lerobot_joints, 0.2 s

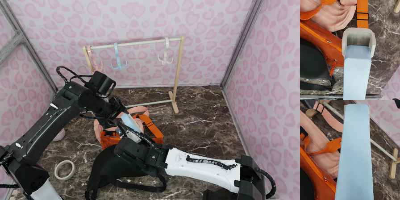R joints 68 81 66 -37 45 5, 238 -23 220, 81 14 -57, 48 -72 50, 32. L joints -34 100 110 -76 16 -69, 301 53 274, 19 -45 -87, 49 -73 48, 68. Camera -111 -68 871, 65 -1 -76, -2 -100 -1
{"right_j1.pos": 68.3, "right_j2.pos": 81.5, "right_j3.pos": 66.3, "right_j4.pos": -37.2, "right_j5.pos": 44.7, "right_j6.pos": 4.7, "right_grip.pos": 33, "left_j1.pos": -33.8, "left_j2.pos": 99.5, "left_j3.pos": 110.4, "left_j4.pos": -76.3, "left_j5.pos": 15.6, "left_j6.pos": -69.0, "left_grip.pos": 69}

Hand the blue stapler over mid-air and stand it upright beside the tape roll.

{"right_j1.pos": 68.3, "right_j2.pos": 81.5, "right_j3.pos": 66.3, "right_j4.pos": -37.2, "right_j5.pos": 44.7, "right_j6.pos": 4.7, "right_grip.pos": 22, "left_j1.pos": -34.4, "left_j2.pos": 99.9, "left_j3.pos": 107.2, "left_j4.pos": -72.4, "left_j5.pos": 15.4, "left_j6.pos": -69.4, "left_grip.pos": 70}
